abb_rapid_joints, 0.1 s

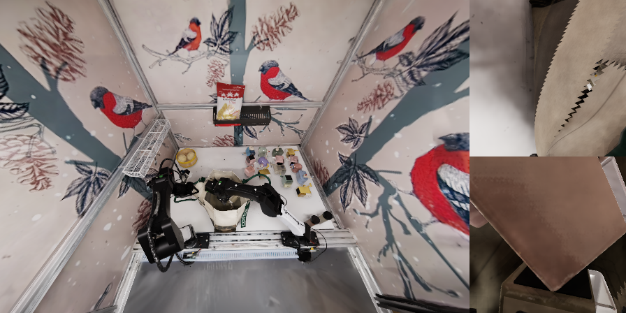R joints 66 139 121 -73 27 20, 262 87 56, 39 -20 -90, 62 -66 42, 90. L joints 21 71 58 -73 37 18, 221 281 175, 25 -54 -80, -5 -84 54, 10. Camera -120 59 884, 65 -1 -76, -2 -100 0
T_ROB_R: MoveAbsJ [66.1,139.0,120.6,-72.5,26.6,20.1], vmax, fine, tool0;
T_ROB_R: g_MoveTo 90.4;
T_ROB_L: MoveAbsJ [20.7,70.6,58.1,-73.3,37.0,17.9], vmax, fine, tool0;
T_ROB_L: g_MoveTo 10.4;

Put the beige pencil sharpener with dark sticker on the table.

T_ROB_R: MoveAbsJ [65.4,139.9,119.4,-71.4,25.2,18.8], vmax, fine, tool0;
T_ROB_R: g_MoveTo 91.6;
T_ROB_L: g_MoveTo 5.0;
